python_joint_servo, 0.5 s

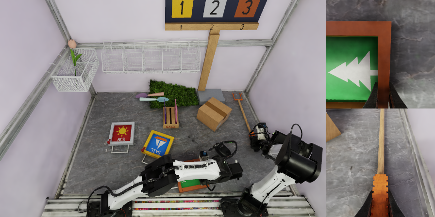R joints -35 101 35 21 -26 -25, 351 -475 19, 76 -2 -65, -2 -100 1, 21. L joints -84 138 116 -67 -17 -88, 133 -148 24, 26 4 -97, 16 -99 0, 15. Camera -117 64 877, 63 -1 -77, -1 -100 0
right.servo_j([-0.618, 1.766, 0.616, 0.358, -0.461, -0.433])
right.gripper.move(0.021)
left.servo_j([-1.459, 2.412, 2.029, -1.170, -0.288, -1.537])
left.gripper.move(0.015)

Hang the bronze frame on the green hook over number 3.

right.servo_j([-0.618, 1.766, 0.616, 0.357, -0.461, -0.433])
right.gripper.move(0.000)
left.servo_j([-1.477, 2.386, 2.115, -1.283, -0.280, -1.556])
left.gripper.move(0.000)
